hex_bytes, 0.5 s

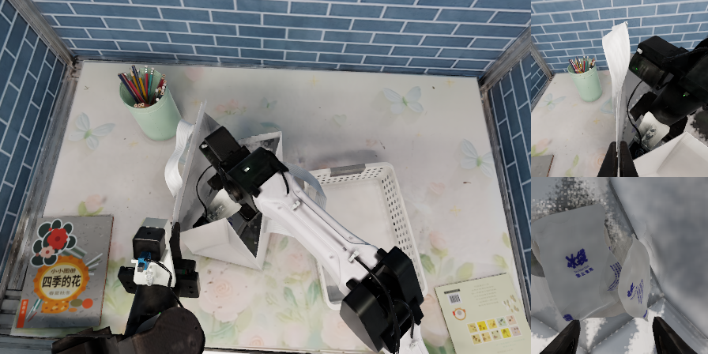R -62 717 221, -21 97 15, -71 -26 65, 65. L -137 520 101, 4 33 94, 100 6 -7, 3. Camera 796, 1 94 34, 100 -1 0

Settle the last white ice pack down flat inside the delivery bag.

7FF7EB8098087F67F3492800800800800800800FFF
